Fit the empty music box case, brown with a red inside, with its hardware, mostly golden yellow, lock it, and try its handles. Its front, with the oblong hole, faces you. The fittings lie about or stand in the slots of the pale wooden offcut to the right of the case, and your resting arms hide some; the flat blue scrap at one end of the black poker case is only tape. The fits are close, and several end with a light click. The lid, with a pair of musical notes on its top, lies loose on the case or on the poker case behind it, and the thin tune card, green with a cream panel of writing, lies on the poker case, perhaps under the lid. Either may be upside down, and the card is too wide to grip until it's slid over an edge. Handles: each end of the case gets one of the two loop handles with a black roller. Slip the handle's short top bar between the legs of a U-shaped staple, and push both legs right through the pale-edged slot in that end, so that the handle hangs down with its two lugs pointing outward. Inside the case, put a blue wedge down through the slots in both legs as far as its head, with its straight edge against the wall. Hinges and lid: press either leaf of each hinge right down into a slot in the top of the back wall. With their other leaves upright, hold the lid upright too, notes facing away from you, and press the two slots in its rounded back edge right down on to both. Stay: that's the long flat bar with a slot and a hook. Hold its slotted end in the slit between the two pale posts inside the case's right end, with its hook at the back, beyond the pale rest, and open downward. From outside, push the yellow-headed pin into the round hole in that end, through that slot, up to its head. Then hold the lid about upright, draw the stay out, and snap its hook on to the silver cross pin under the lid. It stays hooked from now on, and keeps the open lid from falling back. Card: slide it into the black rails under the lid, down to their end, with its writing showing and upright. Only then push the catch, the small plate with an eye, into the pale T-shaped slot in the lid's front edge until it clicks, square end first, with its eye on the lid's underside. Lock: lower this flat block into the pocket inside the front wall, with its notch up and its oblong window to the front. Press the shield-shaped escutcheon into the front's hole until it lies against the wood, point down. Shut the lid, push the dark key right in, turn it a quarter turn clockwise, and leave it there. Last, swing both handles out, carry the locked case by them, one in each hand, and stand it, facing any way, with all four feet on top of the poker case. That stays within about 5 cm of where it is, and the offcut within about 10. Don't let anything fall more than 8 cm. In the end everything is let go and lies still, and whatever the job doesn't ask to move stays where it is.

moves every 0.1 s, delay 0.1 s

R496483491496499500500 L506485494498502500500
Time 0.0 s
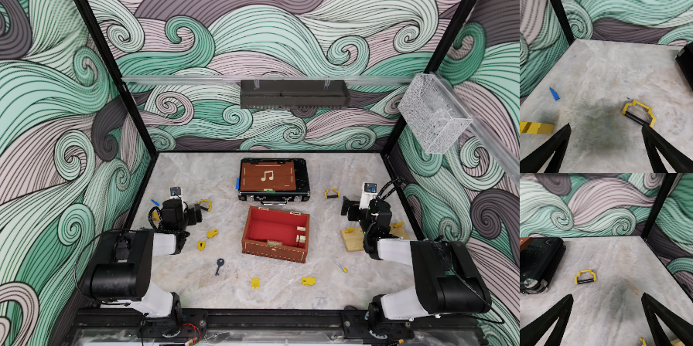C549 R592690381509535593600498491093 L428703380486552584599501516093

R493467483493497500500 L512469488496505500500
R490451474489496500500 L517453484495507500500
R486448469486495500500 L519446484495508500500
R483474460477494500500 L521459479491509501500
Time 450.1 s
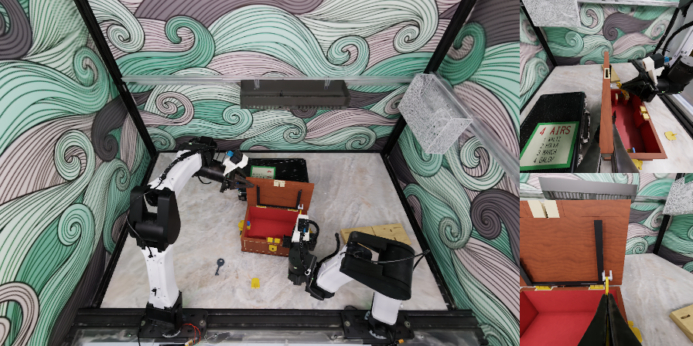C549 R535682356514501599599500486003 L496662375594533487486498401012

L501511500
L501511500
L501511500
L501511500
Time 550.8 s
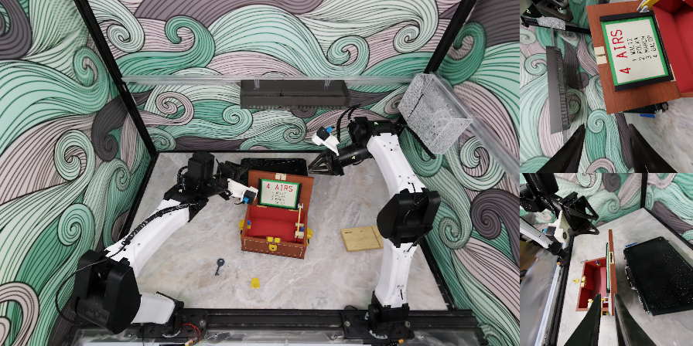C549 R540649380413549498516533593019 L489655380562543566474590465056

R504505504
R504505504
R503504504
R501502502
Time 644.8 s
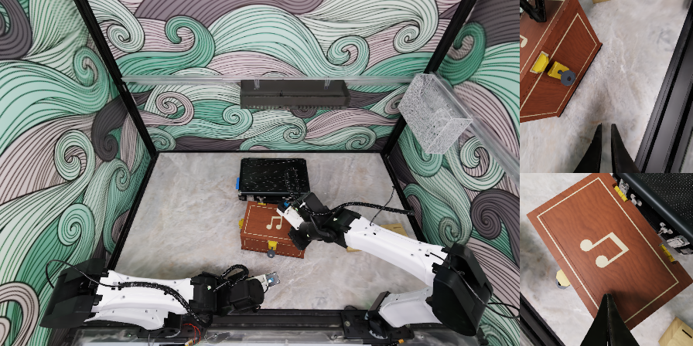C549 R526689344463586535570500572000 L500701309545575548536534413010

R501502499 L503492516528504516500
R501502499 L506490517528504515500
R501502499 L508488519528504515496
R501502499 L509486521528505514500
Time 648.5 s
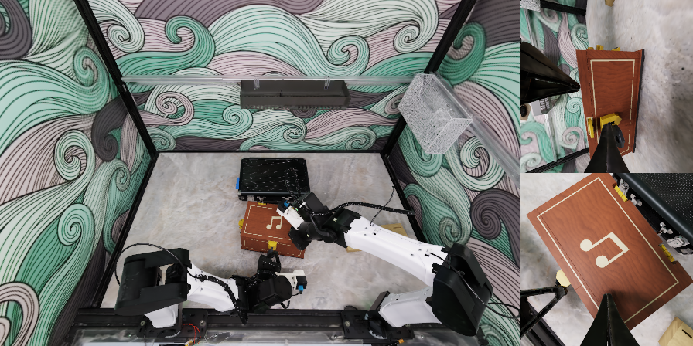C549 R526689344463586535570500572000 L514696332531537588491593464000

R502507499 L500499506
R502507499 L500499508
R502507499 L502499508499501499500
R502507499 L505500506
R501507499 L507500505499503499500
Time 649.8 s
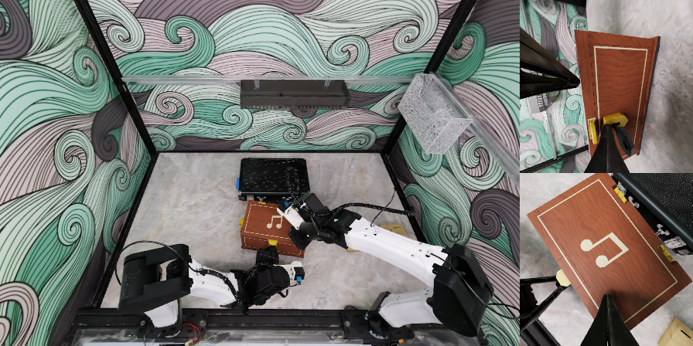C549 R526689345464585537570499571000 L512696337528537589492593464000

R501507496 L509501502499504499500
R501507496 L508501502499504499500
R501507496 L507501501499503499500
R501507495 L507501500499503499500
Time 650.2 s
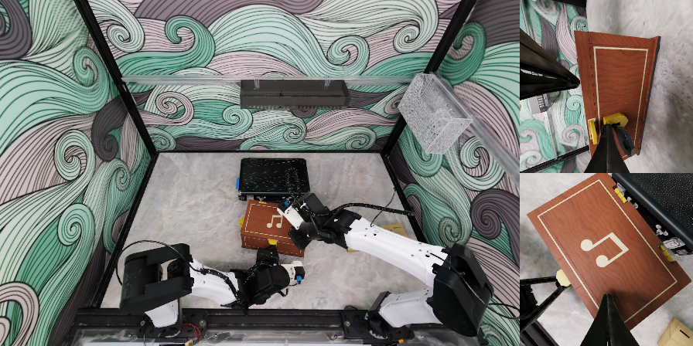C549 R526689346464585538571498571000 L512696338528536589492593465000

R501507495497499500500 L507501500499503499500
R501507495497499500500 L507501500498503499500
R501507495497499499500 L506501500498503499500
R500507494497499499500 L506501499498503499500
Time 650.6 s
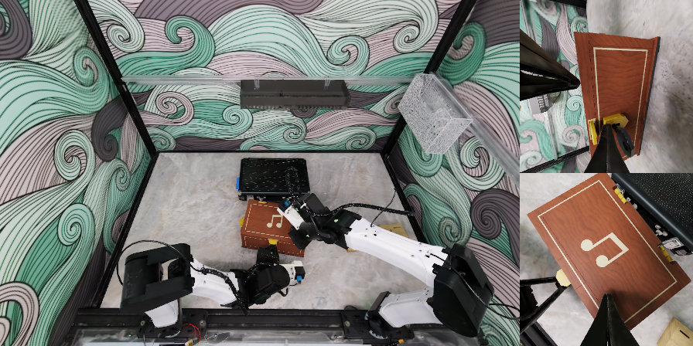C549 R526689346464585538571498571000 L512696338528536589492593465000

R501507494497499499500 L506501499498503499500
R501507494496499499500 L506501499498503499500
R500507494496499499500 L506501499499502499500
R500507494496499499500 L506501499
R501507494496499499500 L506501499
R501507494496499499500 L505500499
R501507494496499499500 L505500499
R501507494496499499500 L505500499
R502506496496500499500 L504500493498504499500
R503504498496501499500 L503499486498506499500
R503502499496502499500 L502495478498505499500
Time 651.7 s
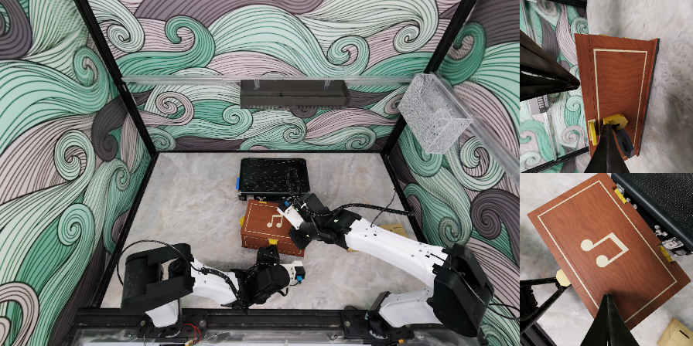C549 R526689346464585539571498571000 L513697338530537588492593464000

R503501499496502499500 L499489471499504499500
R503501499496502500500 L493488466494501496514
R502501499497501500500 L485491465489497493506
R502501499497501500500 L478498469483494492505
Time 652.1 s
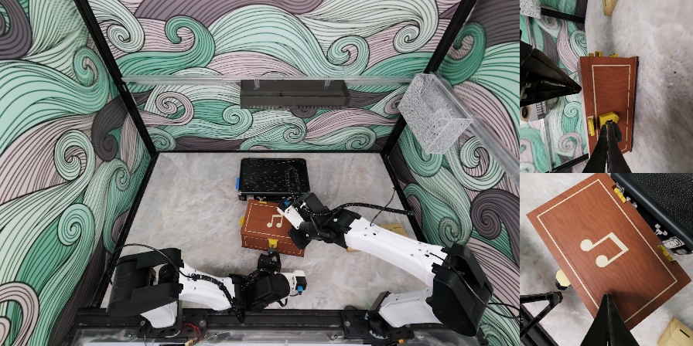C549 R526689346464585538571499570000 L514695329536540584492591460005

R502501498 L476503471480492490500
R502501498 L476506474478492489505
R502501499 L477507475477492488505
R502501499 L478506479476491488506
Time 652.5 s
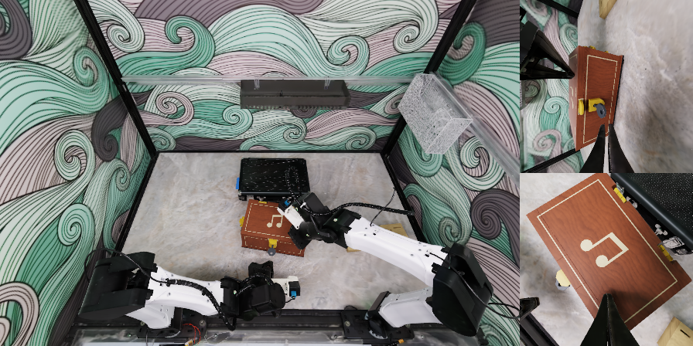C549 R526689346464585538571499570000 L509696322537552577503582443006

R502501499 L478507481476491488505
R502501499 L477509484476491488506
R502501498 L477510485476491488500
R502501498 L475512489477490489505
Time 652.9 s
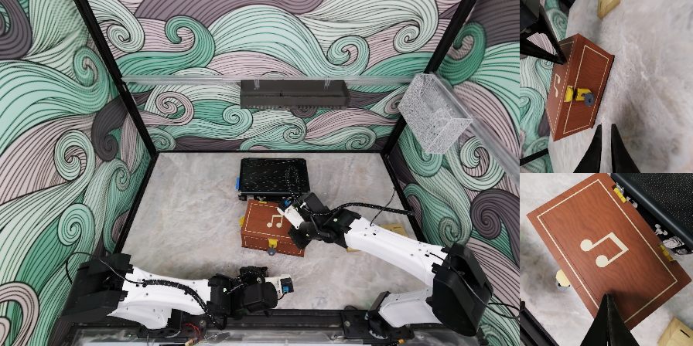C549 R526689346464585538571499570000 L505697317541564566519564426013

R502501499 L476512490477490489500
R502501499 L478512492477491489500
R502501498 L479511494477491489500
R502501499 L481510495477491488505
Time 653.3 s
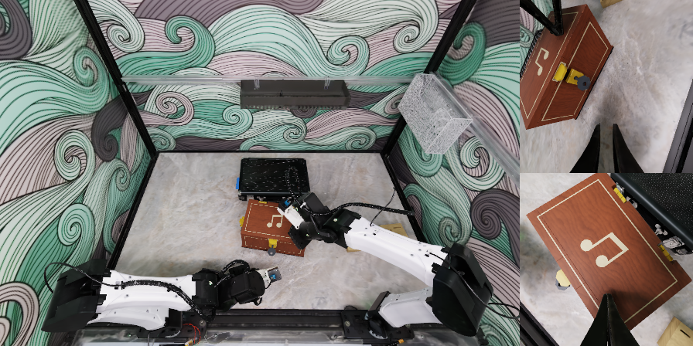C549 R526689346464585538571499570000 L499699316544572554535542416017

R502501499 L482510495477492488505
R502501499 L483510496478492488500
R502501499 L484510497478493488500
R502501498 L485510498478494487500
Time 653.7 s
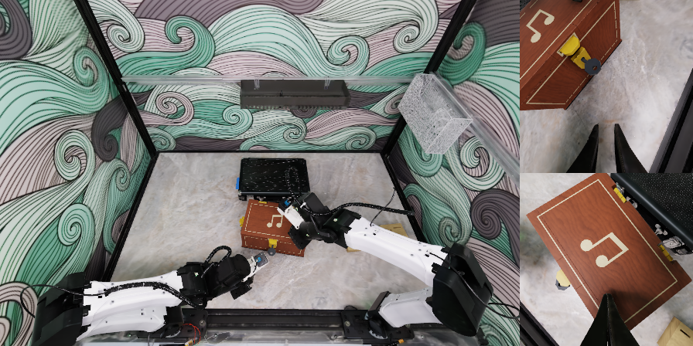C549 R526689346464585538571499570000 L493701318548576544549518415021

R503501499 L486509499477494486500
R502501499 L489508499479495486500
R502501498 L493505499481497487500
R502501498 L497503497485499488500
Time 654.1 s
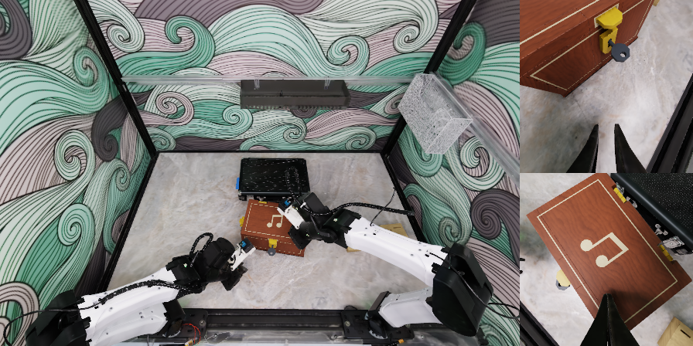C549 R526689346464585538571499570000 L487704322553578534561492421021

R502501499 L499502497488500490500
R502501499 L500503496490501492500
R502501499 L500503497492501493500
R502501498 L499502498492501493500
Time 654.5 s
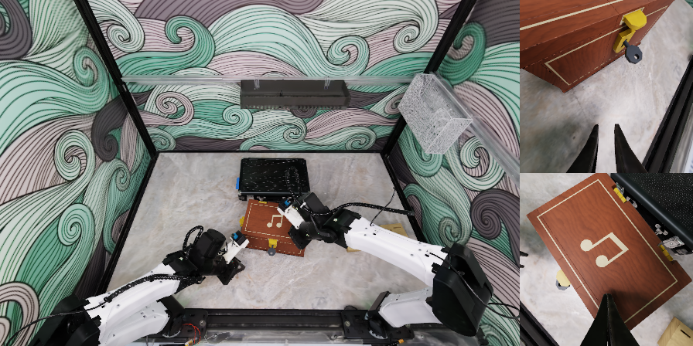C549 R526689346464585538571499570000 L486705324559576526563476426021

R502501499 L498502499493501493500
R502501499 L499501498495501495500
R502501499 L502500495498503497500
R502501498 L503500493500504498500
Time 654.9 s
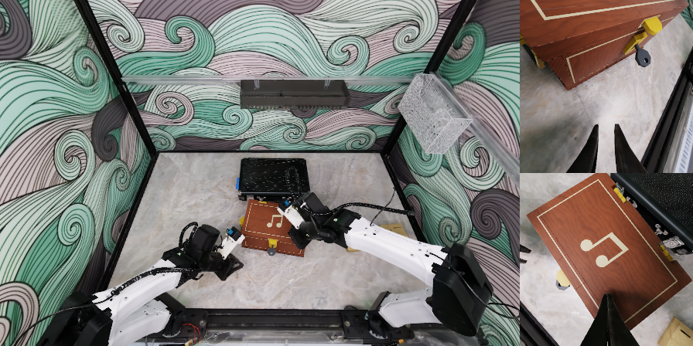C549 R526689346464585538571499570000 L484706325563574523564466431021

R502501498 L502500494500503499500
R502501499 L501501495
R502501499 L500502495
R502501498 L500502495
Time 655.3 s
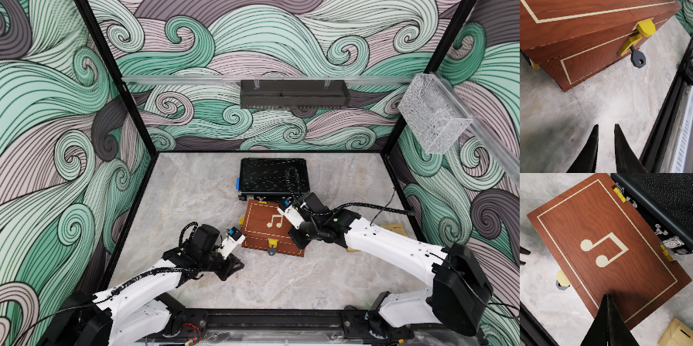C549 R526689346464585538571499570000 L485705325565573521563465430021

R502501499 L500501496
R502501499
R502501499
R502501499
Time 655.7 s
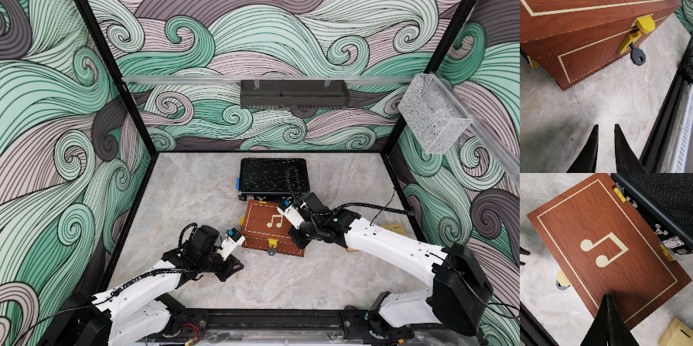C549 R526689346464585538571499570000 L485706324565573521562465430021

R502501499
R502501498
R502501498
R503501499
R502501499
R502501498
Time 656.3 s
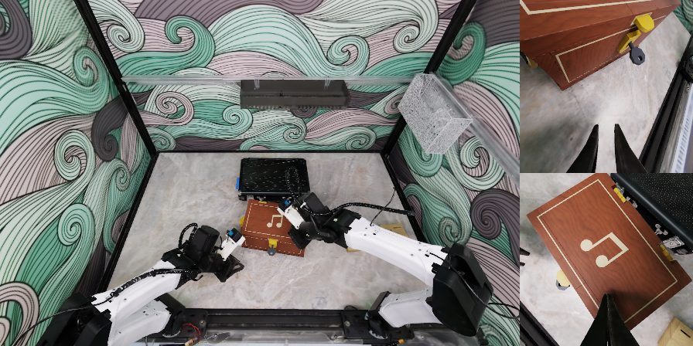C549 R526689346464585538571499570000 L485706324565573521562465430021

R502501499
R502492499 L492501512495497497500
R502482498 L484502523489494494500
R503474498496503503514 L480502532484491491500
R503466499496506507506 L484498533484493488500
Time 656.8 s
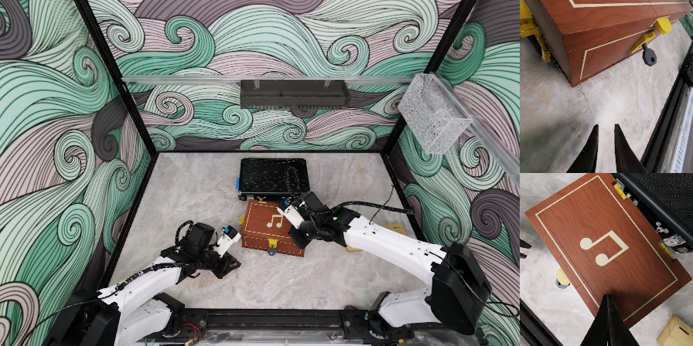C549 R527689345466587535572499570002 L481708328565574519566459437021

R500463503495510514500 L491493532485495485500
R496460506496513521500 L494491532487495483500
R494457510497515526506 L497492531486494483500
R493456512499516529506 L499493530485493482500
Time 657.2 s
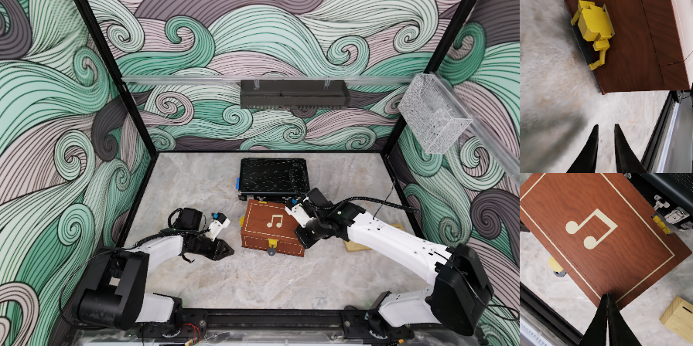C549 R533689343469591527579508560003 L476709338571570514567442453021

R494459512500515530506 L501494530485492482500
R495462512500515530500 L502494532484490482500
R496464515501514531506 L504494533483489481500
R496463518503514532500 L506494535483488481500
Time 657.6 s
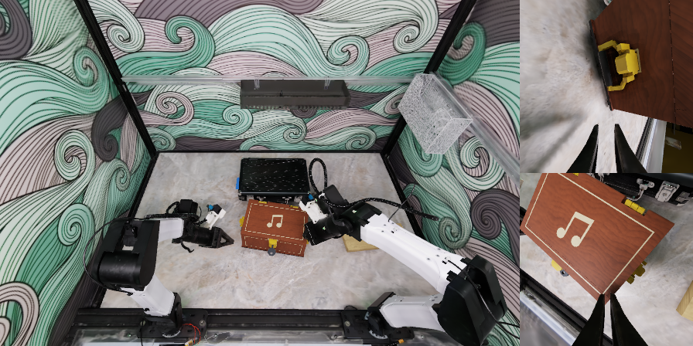C549 R538687342461589524587527541010 L475710347579561510560427469021

R497466519504514532505 L510494536484488480500
R497467520506513532500 L513494536484488480500
R498470521507512531505 L512494528488491484500
R500472523508512531500 L512495520493494489500
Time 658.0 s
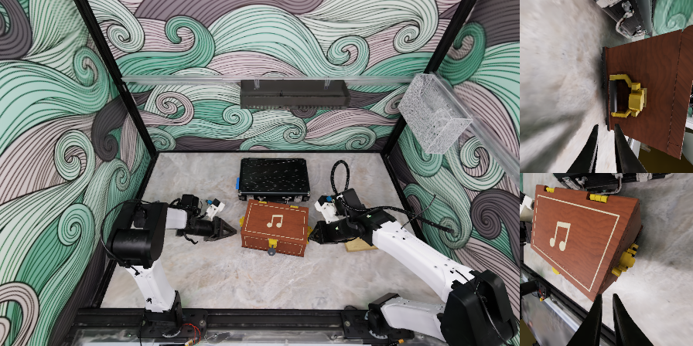C549 R544690342449583524586547519017 L478710357586550511551415488021

R501477524508511531500 L509494513496496492500
R501480525509511531500 L508496509497498494500
R500486526511510531500 L506499506497498496500
R499489527512509530500 L504501504497499497500
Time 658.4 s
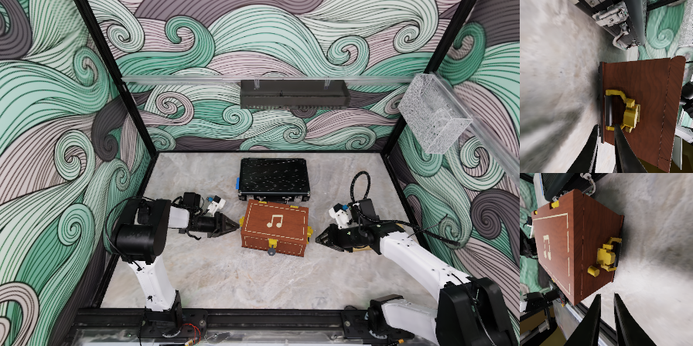C549 R550698341438574527576565496019 L480709361588545513546412492021

R497492529514508528500 L503501502497499497500
R496490532516506525500 L502502501497500497500
R493479534519503520500 L502503501497500497500
R493474536522502517500 L502503500497500498500
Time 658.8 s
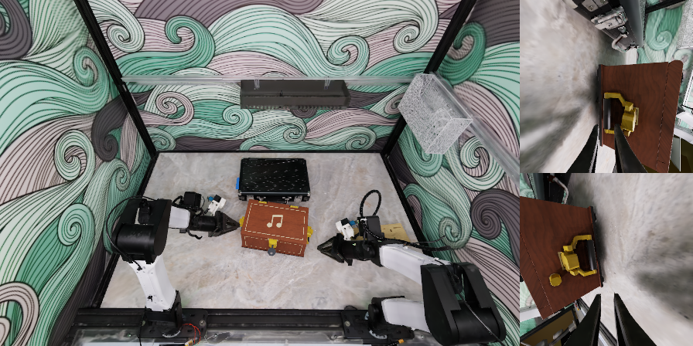C549 R553710339429564530560577478019 L481709361589544514545411493021

R493472536523501514500
R494472532521500511500 L501498501
R495473531520500510500 L501498501
R495472532521500509500
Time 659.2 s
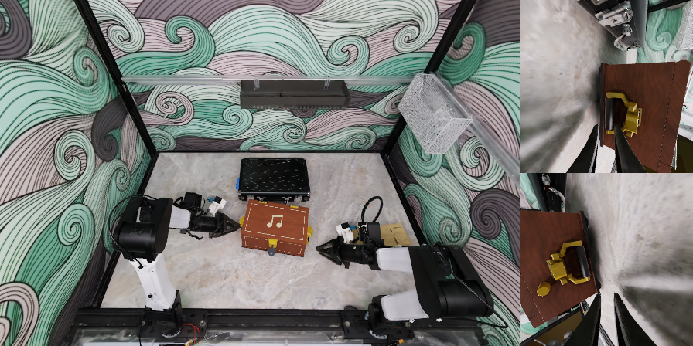C549 R553713341425557533552582476019 L481710361589543513544410495021

R496476529519500509500
R496475528519500508500
R494472530520499507500
R492473530519499505500
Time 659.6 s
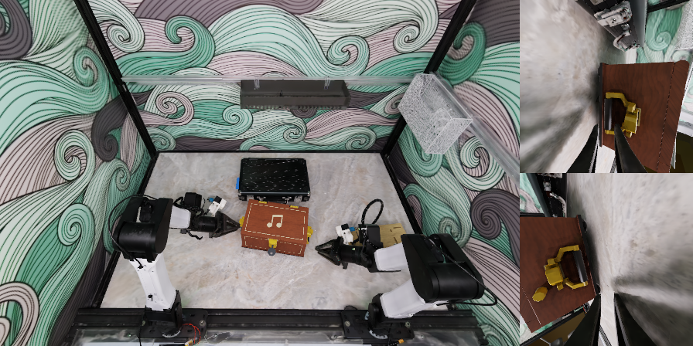C549 R552715342423552536547585476019 L481709361589543513544410495021

R491474529518498504500
R491475527518498503500
R493475525517498502500
R495475524516499502500
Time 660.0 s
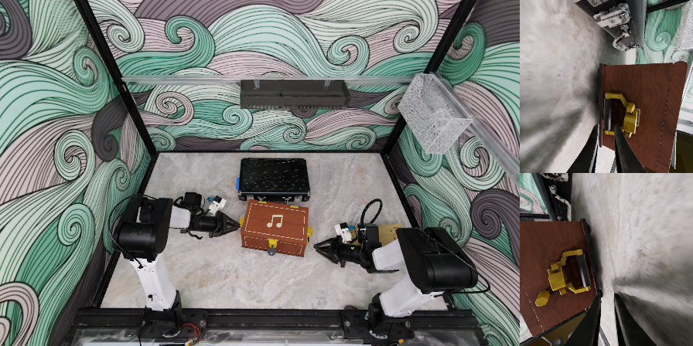C549 R551715344421550537544587478019 L481709361589543513544410495021

R496475523516499502500
R496475523516499502500
R496475523516499502500
R496476521515499502500
